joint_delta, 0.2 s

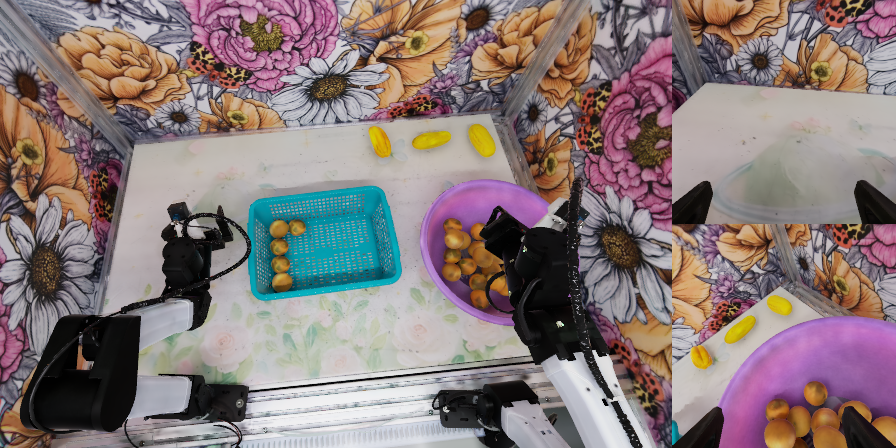R joints 8 54 42 -16 21 34, 326 -322 234, 87 -25 -43, -42 -84 -35, 78. L joints 0 90 20 56 -13 -4, 392 340 116, 95 22 -23, 23 -97 1, 93. Camera 45 4 822, 42 2 -91, 2 -100 -1

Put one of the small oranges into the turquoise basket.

R521685682230446557491
